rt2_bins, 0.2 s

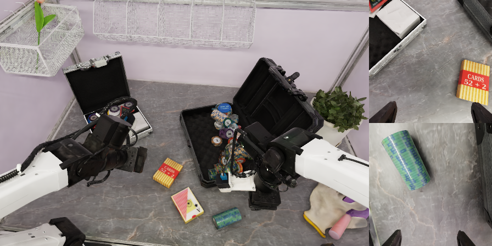R 172 -161 105, 1 7 -100, 100 2 2, 60. L 256 195 136, 62 -13 -77, -18 -98 2, 81. Camera -119 0 721, 66 7 -75, 10 -99 0

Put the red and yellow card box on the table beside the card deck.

0 132 119 134 133 126 107 88 127 138 134 128 126 135 29
